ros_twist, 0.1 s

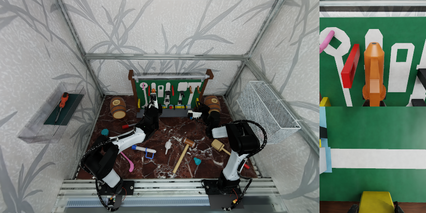R 495 -223 168, 96 28 1, -1 0 100, 36. L 431 95 283, 100 2 -2, 2 -100 0, 7. Camera -116 67 883, 64 -1 -77, -1 -100 1

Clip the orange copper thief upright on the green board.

right_twist: {linear: {x: 0.000, y: 0.000, z: 0.000}, angular: {x: 0.00, y: 0.00, z: 0.00}}
right_gripper: {position: 0.000}
left_twist: {linear: {x: 0.045, y: 0.005, z: 0.001}, angular: {x: 0.00, y: 0.00, z: 0.00}}
left_gripper: {position: 0.000}
